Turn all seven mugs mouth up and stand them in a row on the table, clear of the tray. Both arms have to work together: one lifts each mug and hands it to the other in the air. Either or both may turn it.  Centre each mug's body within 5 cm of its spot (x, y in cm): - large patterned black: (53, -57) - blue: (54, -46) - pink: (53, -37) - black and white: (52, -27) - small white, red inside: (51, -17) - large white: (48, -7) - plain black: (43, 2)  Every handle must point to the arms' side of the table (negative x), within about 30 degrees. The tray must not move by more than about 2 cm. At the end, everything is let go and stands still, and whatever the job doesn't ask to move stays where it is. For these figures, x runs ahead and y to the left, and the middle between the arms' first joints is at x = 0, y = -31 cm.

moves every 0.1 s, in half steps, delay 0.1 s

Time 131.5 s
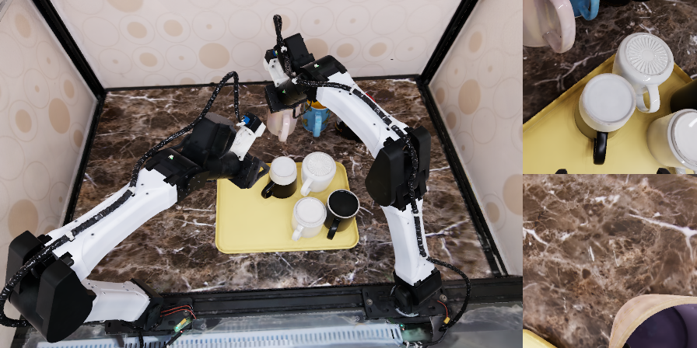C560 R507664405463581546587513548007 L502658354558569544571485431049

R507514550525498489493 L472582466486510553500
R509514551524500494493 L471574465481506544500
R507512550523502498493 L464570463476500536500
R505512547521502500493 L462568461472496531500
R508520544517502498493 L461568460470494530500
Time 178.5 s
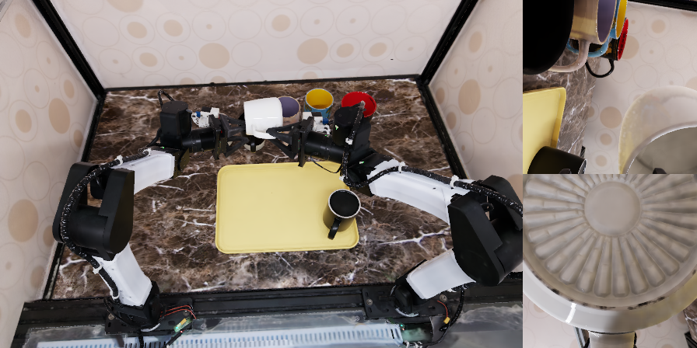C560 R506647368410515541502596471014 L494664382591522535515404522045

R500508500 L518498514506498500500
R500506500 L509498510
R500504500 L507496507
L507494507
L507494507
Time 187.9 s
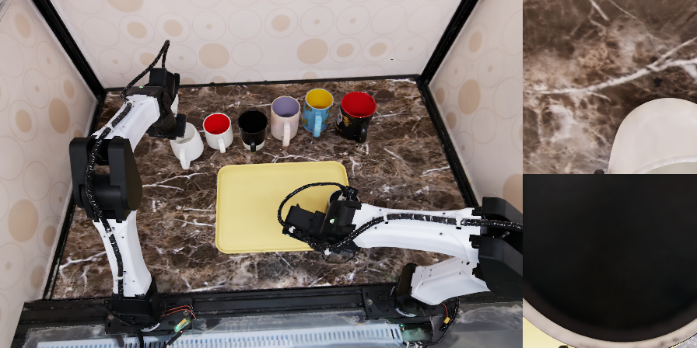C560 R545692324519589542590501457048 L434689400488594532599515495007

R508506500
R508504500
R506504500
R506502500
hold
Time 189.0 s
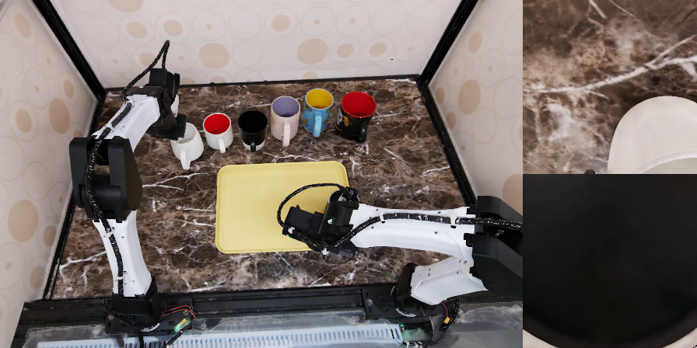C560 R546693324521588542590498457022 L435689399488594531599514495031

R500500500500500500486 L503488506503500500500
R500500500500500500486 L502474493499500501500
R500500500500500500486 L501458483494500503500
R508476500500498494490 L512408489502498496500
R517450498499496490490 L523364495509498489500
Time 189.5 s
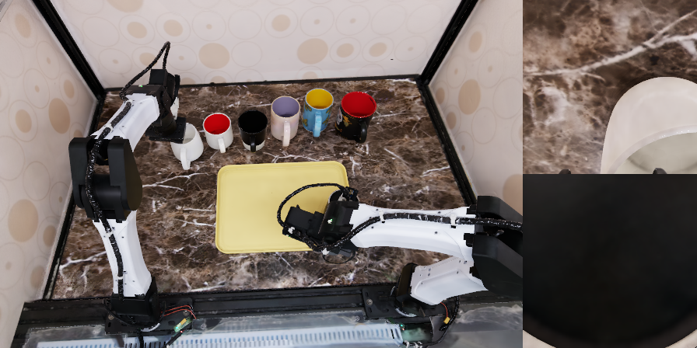C560 R546693324521588542591498458014 L435688395489596525599513494045

R487410509501494510490 L544338504519492470500
R451374523503492533490 L558328502525488453500
R413354549508494568490 L570358491522482435500
R392352565511492590490 L575390481518480422500
R386366576512490600490 L579424477510480413500
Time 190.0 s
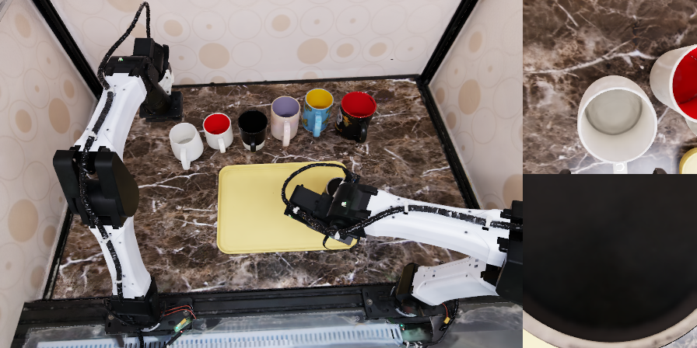C560 R541679328508591541590511458014 L444664395509594533600491499045

R374372584514488608490 L576442480509478408500
R361368593521482616490 L577450487508478404500
R352354602528480623490 L581450494509480403500
R355344602533476626490 L581442500514482402500
R360338599537474628490 L579436504514482402500
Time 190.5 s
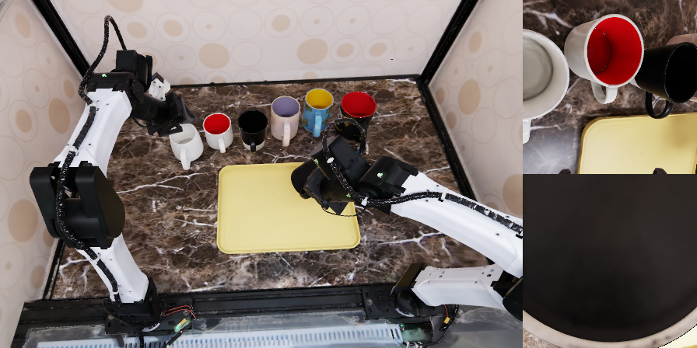C560 R528667343463583542570554454014 L456660386550580534580442517045

R372340597539472624490 L575434500511486401500
R380340594539472618490 L571430498511488401500
R395352587538474608490 L562440488506494408500
R407354576539474600490 L556446479504498415500
R422356560540476586490 L545446481505502428500
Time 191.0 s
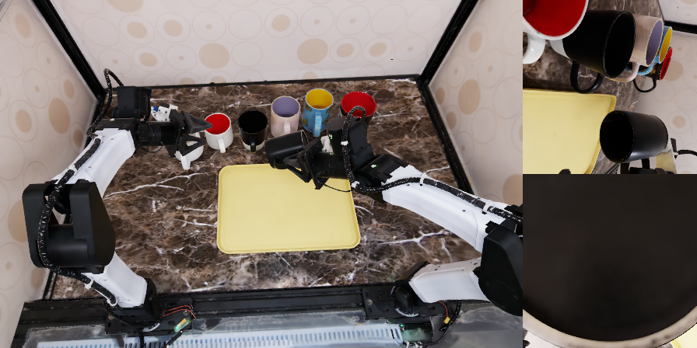C560 R516664360428554543534582454014 L468662379580547538535413534045

R432358548540476574490 L539448481506504441500
R446360533542478562490 L529446487509506454500
R455368522541480552490 L522450488512506465500
R464372511540482542490 L519454491513506475500
R470376503541484536490 L516460491514506482500
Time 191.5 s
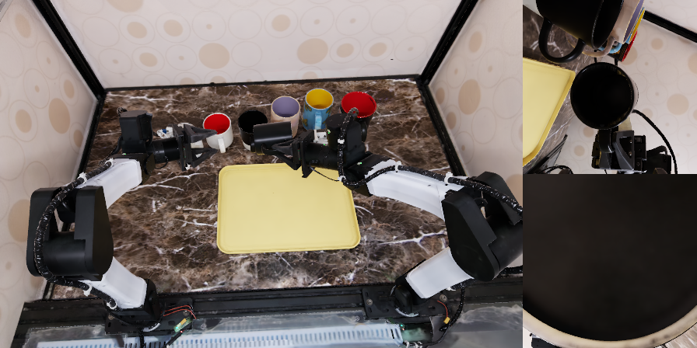C560 R509663369417536542515587454014 L473663374589524538505410544045

R474380502541484533490 L513462496515506489500
R476384500541486530490 L509464498516506494500
R476388500540486529490 L507466499517506495500
R477392499538486527490 L507468499519504497500
R479396500537488526490 L506470500519504497500
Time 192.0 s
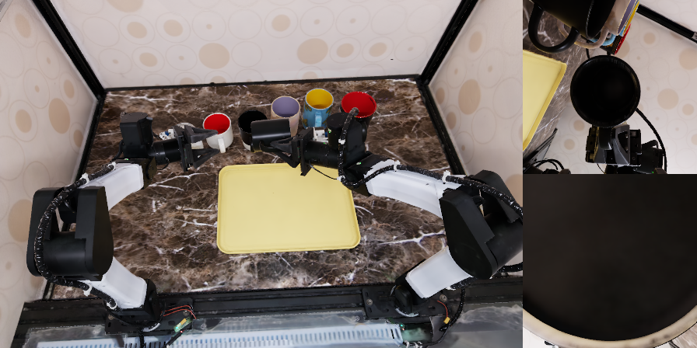C560 R508661369414531541511589456014 L474662373591520537501411545045

R483404502534490523490 L507472499517504498500
R487412506532494520490 L504476499514504498500
R491422508528498516490 L504482499510504499500
R494432508523500514490 L503490500507502499500
R497442508521502511490
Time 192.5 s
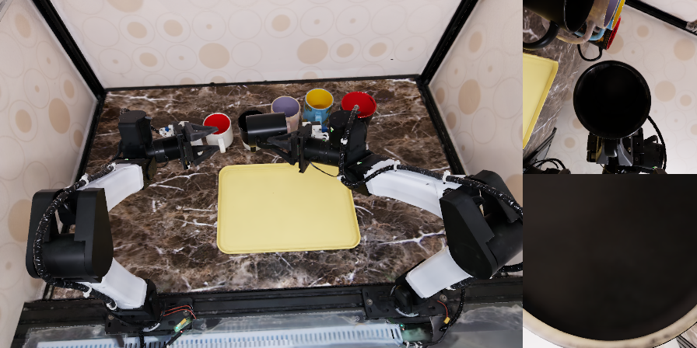C560 R506655368411523539508592463014 L474658373592516537501408539045

R498454507517502509490
R500470506511502506490
R501486504 L499504501
L500504500
R501508501 L500504500
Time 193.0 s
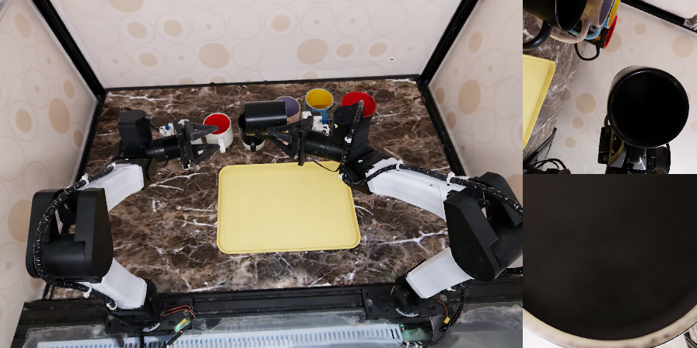C560 R506647369410515540502596471014 L475658374592515537501407537045

R501508501 L500504500
R501508501 L499504501
R501508501 L499504501
R501508501 L499504501
R501508501 L500504500
R501508501 L500504500
R501508499 L500504500
R501506499
R501506499
R501506499
R500506497 L508502512501494501500
R500506497 L517500525503490503500
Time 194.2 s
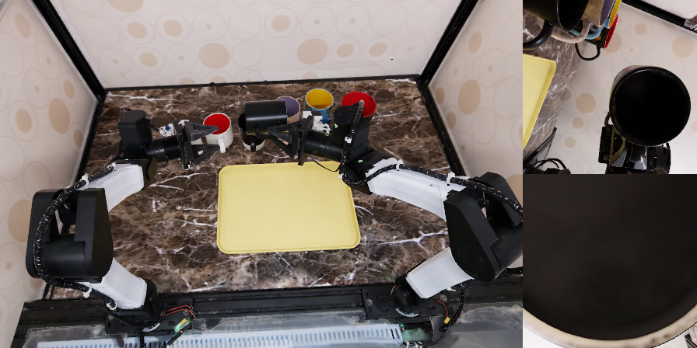C560 R506647370410515541502596471014 L475658373592515537500408538045

R501506499 L548502535503492503500
R501506499 L570506542504494502500
R501506499 L583508547504496502500
R500506497 L582500552508494500500
R500506497 L565488554511494501500
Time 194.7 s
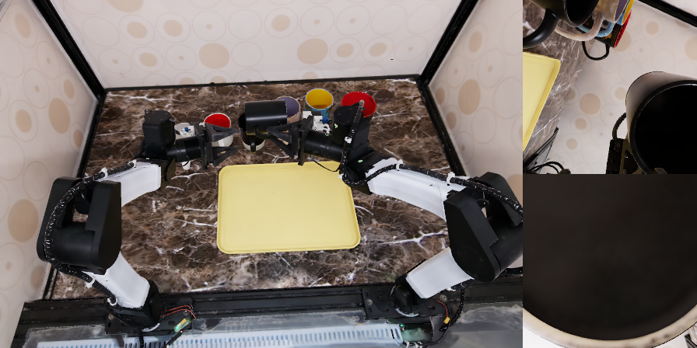C560 R506647370410515541502596471014 L488663375592519534503409542045

R500506497 L554484551513494499500
R501506499 L535484544511492498500
R501504499 L527484535510494499500
R500504500 L513484529510494499500
L506480527511494498500
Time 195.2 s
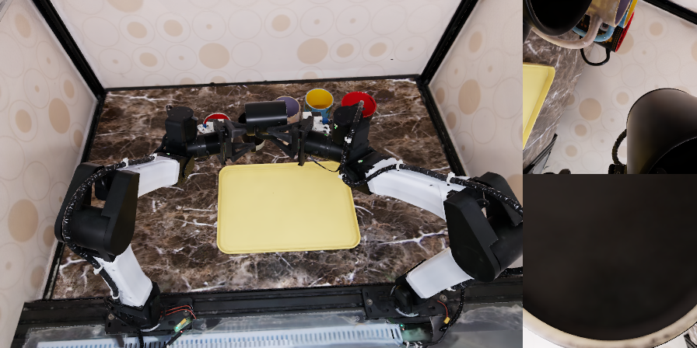C560 R506648370410515541503596471014 L497664379592519534504409542045

L503482524510494499500
L502482523510496499500
L502484523509496498500
L503484521509496498500
L500484518509496498500
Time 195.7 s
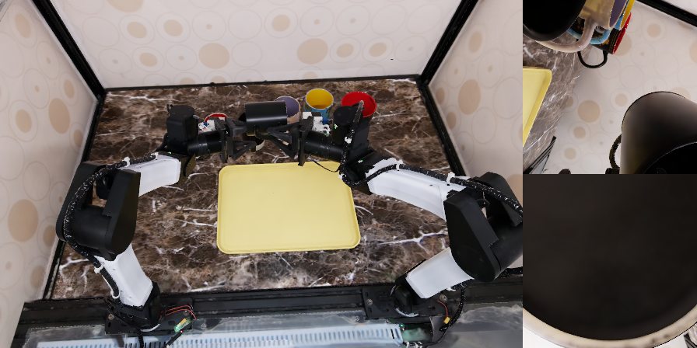C560 R506648370410515541503596470014 L498663380592519535503409540045

L499488511507498499500
L500492506
L500496503
hold
hold
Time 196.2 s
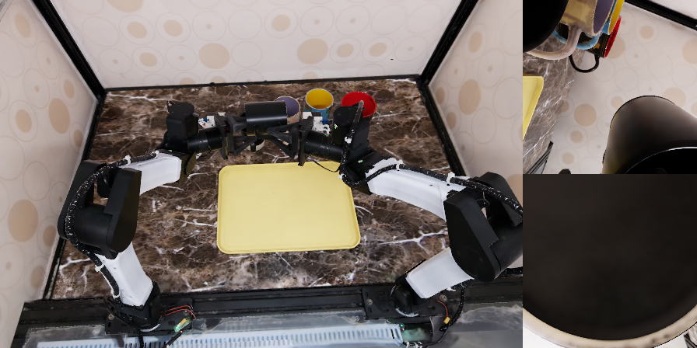C560 R506648370410515541503596470014 L498662382592517536502407537045

L500502500500500500464
L500502500500500500464
L500500500500500500480
hold
hold
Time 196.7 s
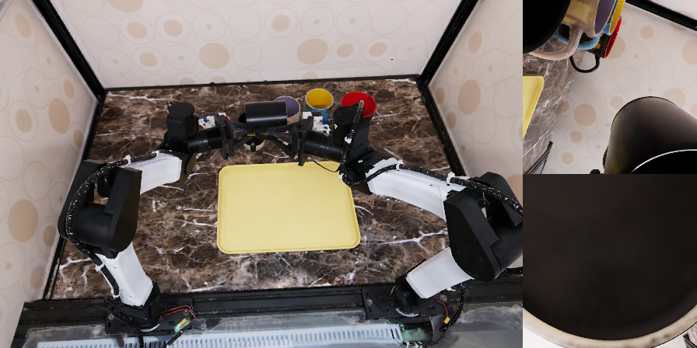C560 R506648370410515541503596471014 L498662382592517536502407538012

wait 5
R501524499490500495536 L501482501507502499488
R503546494482500492536 L501462501516502497488
R502546493482498492528 L504464496516504497492
R501552489478496490500 L506462492516508497492
R517552477476494489500 L488486495510508502492
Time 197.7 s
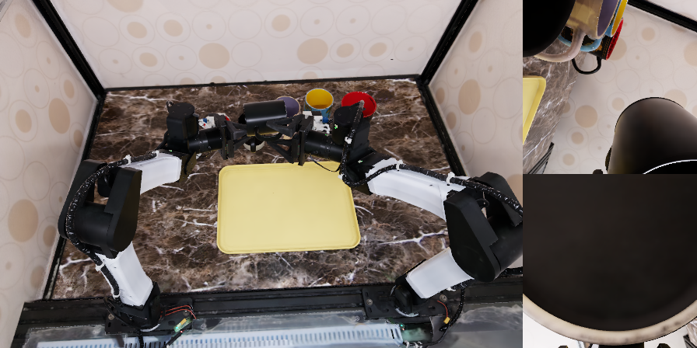C560 R506647370410514541503596472049 L498662382591518537503407538009

R532552463476490489500 L468510497505510509492
R571546450475492490500 L428510498506508522492
R599540440475496490500 L392504500507504532492
R603528447481498493500 L370492488512502543492
R589524452483498493500 L370474466516506550492
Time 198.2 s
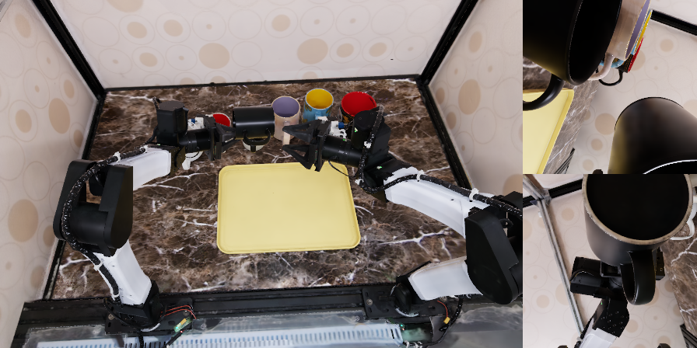C560 R517646365410514541502596471049 L486669385588531537515409539009

R557524465488496492500 L374450450521512556492
R537522475492496494500 L373442445524514562492
R515530481489494494500 L366450441518516567492
R506544486483494493500 L359462439512516573492
R500556492479494492500 L357470438506516575492
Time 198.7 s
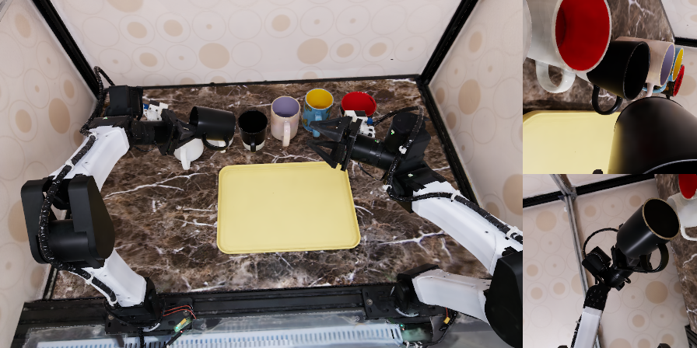C560 R528637360410507543498598480049 L457664383569558543550419530009

R500558494478496490500 L359472439503518578492
R500558494478498490500 L360476446500518578492
R499558496476498492500 L359478455499518579492
R500556497478498493500 L368492471496514576492
R500546497481498493500 L375506484493512573492
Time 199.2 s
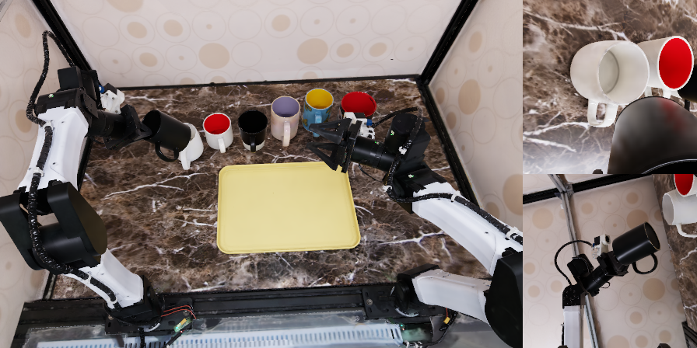C560 R528639360410509542500598478049 L427659378534583544586454521009

R500534500485498495500 L397526499490508566492
R500522500489500497500 L413534511491506562492
R500510500 L441542521495504551492
L459546532499502544492
L487556530500502530492
